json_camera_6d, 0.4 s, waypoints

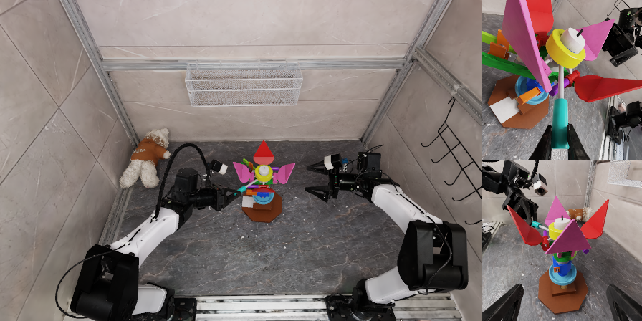R 233 60 809, -96 -7 28, 24 -75 61, 86. L -18 111 809, 88 -4 48, 48 14 -87, 15. Camera 897, 0 -64 -77
{"right": {"position": [0.233, 0.060, 0.809], "rotation": [-0.171, -0.654, -0.737, 0.239, -0.753, 0.613], "gripper": 0.086}, "left": {"position": [-0.018, 0.111, 0.809], "rotation": [0.028, -0.990, -0.139, 0.481, 0.136, -0.866], "gripper": 0.015}}

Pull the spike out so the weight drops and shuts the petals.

{"right": {"position": [0.233, 0.060, 0.809], "rotation": [-0.170, -0.655, -0.736, 0.239, -0.752, 0.614], "gripper": 0.086}, "left": {"position": [-0.034, 0.123, 0.800], "rotation": [0.041, -0.990, -0.132, 0.475, 0.135, -0.869], "gripper": 0.000}}
